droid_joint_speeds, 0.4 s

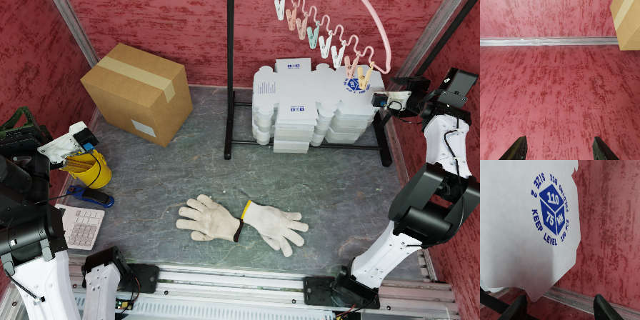R joints -26 110 97 -21 -39 -104, 525 -433 262, 85 28 -45, 46 3 89, 53. L joints 28 33 53 -20 6 90, 229 403 411, 93 37 1, 0 1 -100, 54. Camera -88 -23 853, 50 2 -86, 6 -100 1

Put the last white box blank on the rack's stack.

[-0.14, -0.31, -0.41, 0.32, -0.17, 0.05, 0.46, 0.00, 0.00, 0.00, 0.00, 0.00, 0.00, 0.45]
